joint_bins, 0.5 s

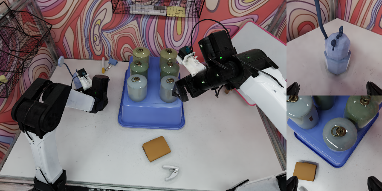R joints 28 83 93 -66 -6 -9, 306 -124 276, 46 35 -82, 61 -79 1, 93. L joints -16 111 52 24 -53 -28, 456 317 79, 68 64 -35, 68 -73 -1, 88. Camera -123 -3 736, 64 4 -77, 6 -100 0

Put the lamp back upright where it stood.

128 128 128 128 128 128 255 128 128 128 128 128 128 239
